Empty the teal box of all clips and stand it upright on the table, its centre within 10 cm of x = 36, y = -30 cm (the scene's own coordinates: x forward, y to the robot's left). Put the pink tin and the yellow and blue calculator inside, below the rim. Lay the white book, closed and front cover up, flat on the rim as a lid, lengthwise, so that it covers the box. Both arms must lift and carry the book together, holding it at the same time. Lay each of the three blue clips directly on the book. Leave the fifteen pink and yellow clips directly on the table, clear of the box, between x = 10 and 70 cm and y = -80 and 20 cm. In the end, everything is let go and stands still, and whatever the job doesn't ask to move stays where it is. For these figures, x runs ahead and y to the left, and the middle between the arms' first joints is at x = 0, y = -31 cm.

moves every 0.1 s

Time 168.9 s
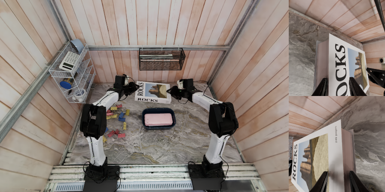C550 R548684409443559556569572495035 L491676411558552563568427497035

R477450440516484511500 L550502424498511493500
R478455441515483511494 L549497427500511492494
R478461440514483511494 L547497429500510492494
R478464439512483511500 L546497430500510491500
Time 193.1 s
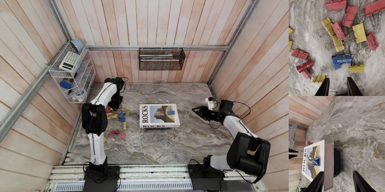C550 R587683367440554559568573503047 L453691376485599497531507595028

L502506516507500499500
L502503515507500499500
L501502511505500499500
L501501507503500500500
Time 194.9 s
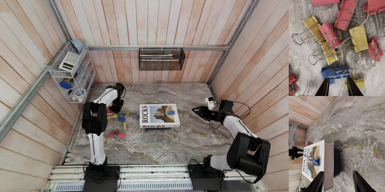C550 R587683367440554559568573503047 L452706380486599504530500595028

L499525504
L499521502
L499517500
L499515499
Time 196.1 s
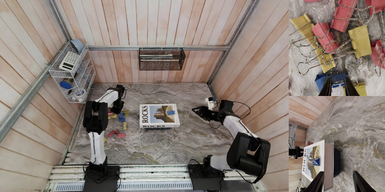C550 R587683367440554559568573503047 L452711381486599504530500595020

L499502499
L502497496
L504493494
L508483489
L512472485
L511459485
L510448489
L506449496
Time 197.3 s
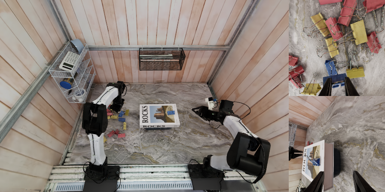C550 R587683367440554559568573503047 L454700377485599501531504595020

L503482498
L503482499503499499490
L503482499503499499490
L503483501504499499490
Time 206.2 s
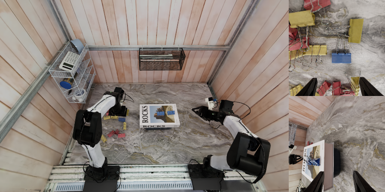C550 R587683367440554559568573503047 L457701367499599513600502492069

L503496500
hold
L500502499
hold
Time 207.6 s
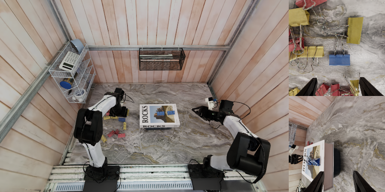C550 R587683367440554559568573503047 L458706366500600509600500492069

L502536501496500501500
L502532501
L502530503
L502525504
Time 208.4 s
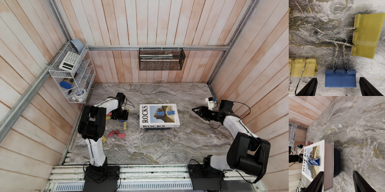C550 R587683367440554559568573503047 L458717367500600509600500492069

L502508498
L501508498
L501508497
L501506497498500501460
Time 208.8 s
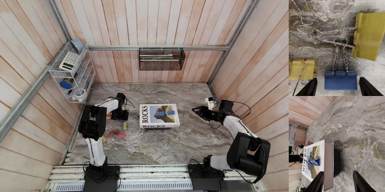C550 R587683367440554559568573503047 L458718367500600507600501492060

L501503499499500501460
L500500499500500500460
L500499500500499500460
L500499500500499500460
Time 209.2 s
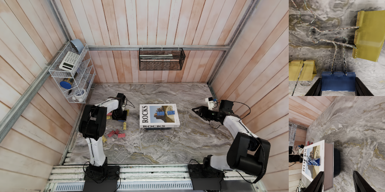C550 R587683367440554559568573503047 L458719367500600507600501492049

L500499500500500500460
L500497497
L500496495
L499493491
L499490488
L499468490
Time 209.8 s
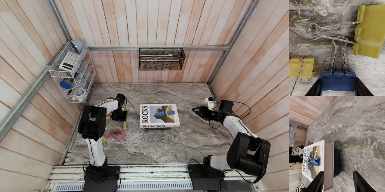C550 R587683367440554559568573503047 L458718365500600507600501492049

L500446494
L501433499
L502430503503499500490
L501446498
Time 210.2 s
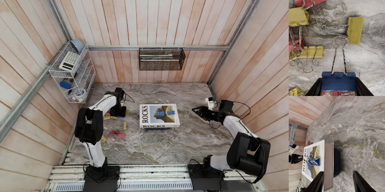C550 R587683367440554559568573503047 L458703367500600509600500492049

L500464491
L499478490
L499483493
L500484498
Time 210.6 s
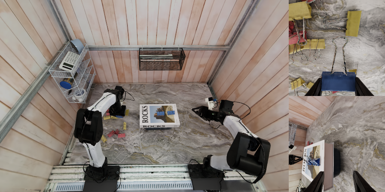C550 R587683367440554559568573503047 L458699364499600504600501492049

L501484501503500499490
L501484502504500499490
L501484503504500499490
L501485503504500499490
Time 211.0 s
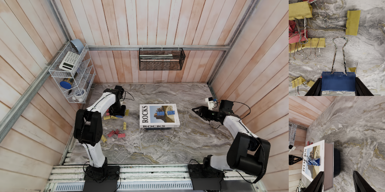C550 R587683367440554559568573503047 L458697364500600505600501492049

L501489503
L500496501
hold
L500502499
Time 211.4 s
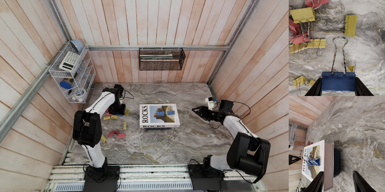C550 R587683367440554559568573503047 L458695365500600508600500492049

L500502500
L500502500
L500502500
L500502500
L500502500
hold
L500502500
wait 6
L500502499
L507499499
L513496499500498500490
L532487500500497500490
L547479502501494499490
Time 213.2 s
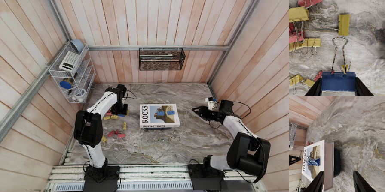C550 R587683367440554559568573503047 L465693364501600508600500492049

L561471503502492498490
L565469500502490498490
L564469497500488499490
L563471496499487500490
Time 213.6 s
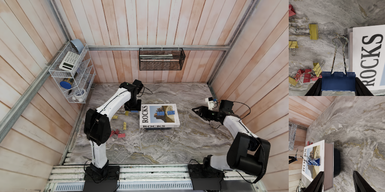C550 R587683367440554559568573503047 L489682366505599513600495495049

L561474496500486500490
L559477495501485499490
L540505495497488503490
L521531496493490507490
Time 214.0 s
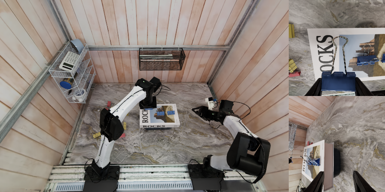C550 R587683367440554559568573503047 L511677365508599515600492503049

L501545498491493510490
L490543503493494509490
L489528504497496506490
L490517506499497503490
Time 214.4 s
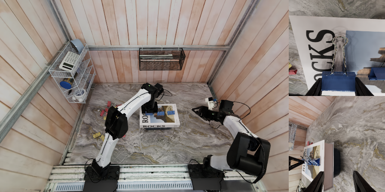C550 R587683367440554559568573503047 L511689363500600505600500507049

L493509508
L494506507
L495506505501499502522
L495506503500499503522
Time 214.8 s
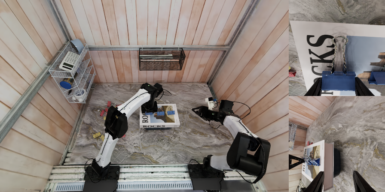C550 R587683367440554559568573503047 L511689365501600507600499508060

L495506503500499503520
L494505503
L495505502
L496504502
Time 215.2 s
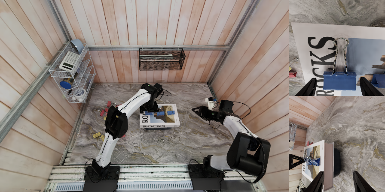C550 R587683367440554559568573503047 L510690365499600507600500509070

L497503501
L498502500
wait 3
L500493499501500499500
L500487499
L500471500503500497500
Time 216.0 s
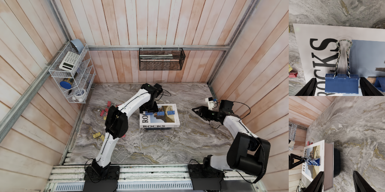C550 R587683367440554559568573503047 L509690365498600507600502509070

L500455500505501495500
L492447498506495492495
L482446492505490491495
L471459486500479490500
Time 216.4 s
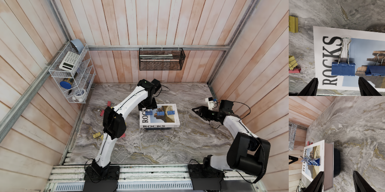C550 R587683367440554559568573503047 L506680366501599511599497515066

L468471482495471488500
L468485481491465487500
L472492483489462486500
L475496484490461485500
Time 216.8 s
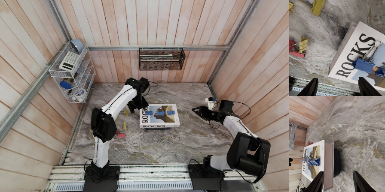C550 R587683367440554559568573503047 L495678362504600503589495545066

L477496485492461484500
L477502485493461484500
L477508487494461483500
L477515489495460483500
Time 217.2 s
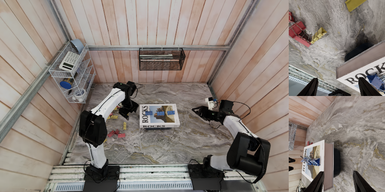C550 R587683367440554559568573503047 L481684356514599494558497581066

L478518491496460483500
L480517494497461484500
L481516497498462484500
L485512500499467485500
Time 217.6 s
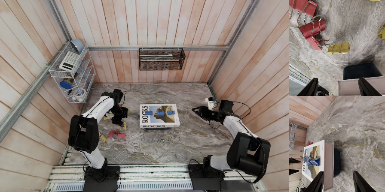C550 R587683367440554559568573503047 L469695351526596493520502598066

L488509501500471487500
L496502504502480489500
L500497504503486491500
L505492506504492492500
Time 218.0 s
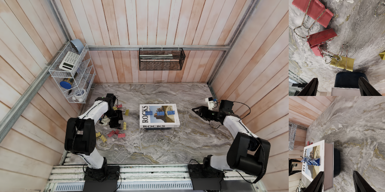C550 R587683367440554559568573503047 L465699351533594496498505600066

L507490504504496493500
L508489503504499494500
L507489502503500495500
L507489501503500496500
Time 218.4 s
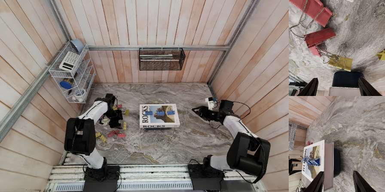C550 R587683367440554559568573503047 L465699352534594498496504600066

L506489501503500496500
L506490501503500496500
L504493501502500497500
L503497500
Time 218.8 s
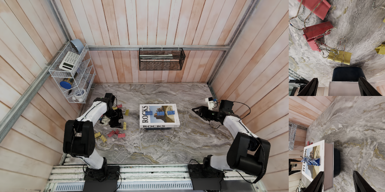C550 R587683367440554559568573503047 L466697352538593501496501600066

hold
hold
hold
hold
L502506500
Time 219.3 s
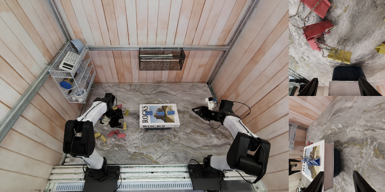C550 R587683367440554559568573503047 L467697352538592501495501600066

L504511500
L505520499
L506526500
L505529501
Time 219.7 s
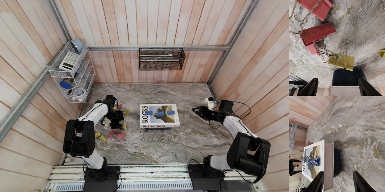C550 R587683367440554559568573503047 L467701351538592501495501600066

L504529504
L502524505
L502519504
L502513503
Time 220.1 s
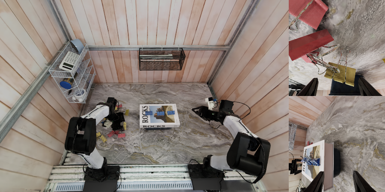C550 R587683367440554559568573503047 L468707352538592502494500600066

L501510501
L501508500
L501508498
L501508497497501501460
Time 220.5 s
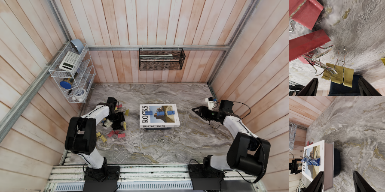C550 R587683367440554559568573503047 L468707353538592503494499600056

L501507497497501501460
L500506498498501501460
L499503498499500501473
L499501499499500501484
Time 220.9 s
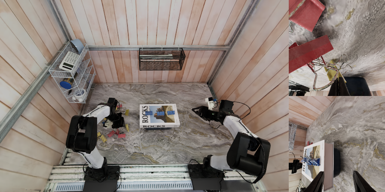C550 R587683367440554559568573503047 L468709352539592501495501600000

hold
L502495501
L505491503
L510482508
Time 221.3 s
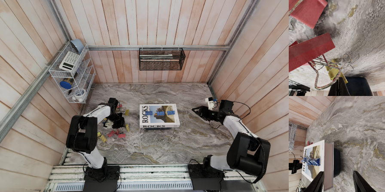C550 R587683367440554559568573503047 L470708352539592500495502600000

L513474513
L511466519
L508463519
L503470514
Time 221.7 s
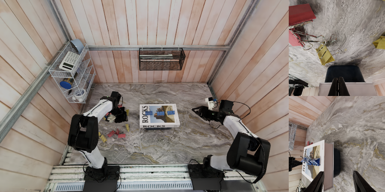C550 R587683367440554559568573503047 L474698359539592503496499600000

L501478507498499502500
L499489498497499502500
L498494496497500502500
L498496499
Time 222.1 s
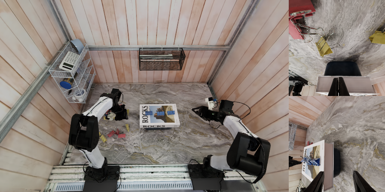C550 R587683367440554559568573503047 L474695360539592501495501600000

L498496501
L499495503
L499495503
L499496503
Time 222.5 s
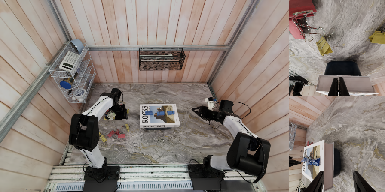C550 R587683367440554559568573503047 L474694360538592501495501600000

L499498501
hold
hold
hold
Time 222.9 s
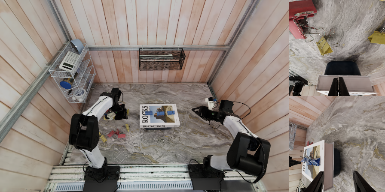C550 R587683367440554559568573503047 L474694360537593500495502600000

hold
L499498499502503501540
L497497498503506503540
L492494494507516507540
L487490491512524510536
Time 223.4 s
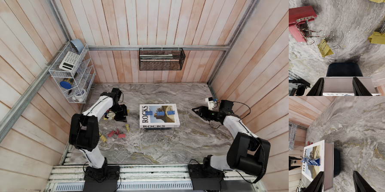C550 R587683367440554559568573503047 L473694359534594500502500600055

L482485488516532514528
L479481486519537516511
L477482484519540518500
L475486481518541519500
